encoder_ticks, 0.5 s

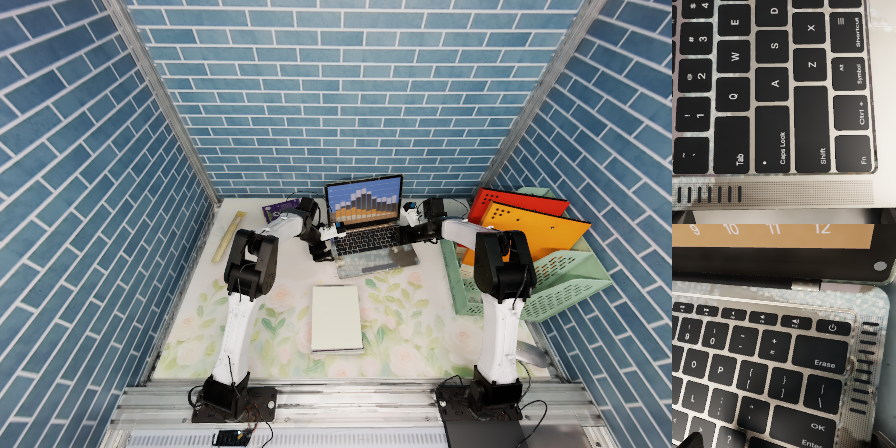R joints 5 131 91 -20 -23 -7, 530 -204 27, 44 43 -79, 36 -89 -28, 78. L joints -16 140 109 -42 29 58, 481 77 14, 10 -53 -84, -98 -19 0, 90. Camera -55 60 800, 64 -1 -77, -1 -100 1
2100,3535,3089,1816,1782,1967,78,1863,3644,3289,1567,2373,2705,90

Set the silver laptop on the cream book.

2133,3483,3153,1708,1699,1966,77,1851,3611,3369,1518,2423,2705,90
